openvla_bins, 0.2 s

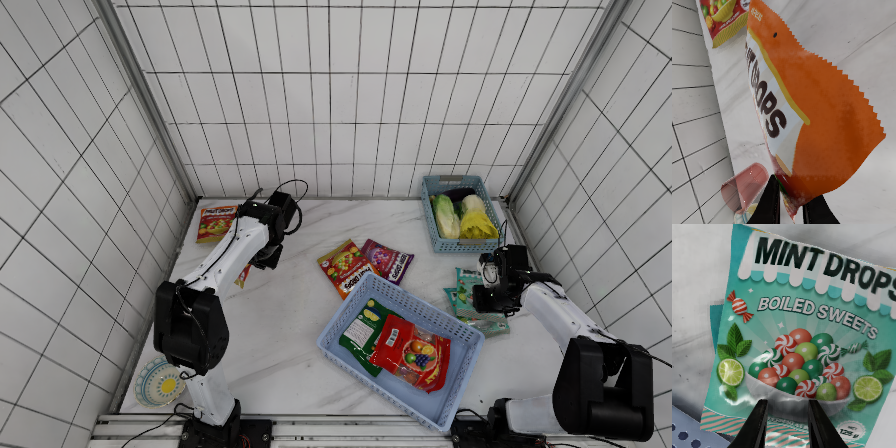R 389 211 904, -1 36 93, 100 0 1, 31. L -217 92 874, -43 38 82, 88 40 27, 12. Camera 890, 0 -65 -76

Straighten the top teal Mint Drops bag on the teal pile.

128 126 127 128 128 128 83 130 133 129 121 114 103 0
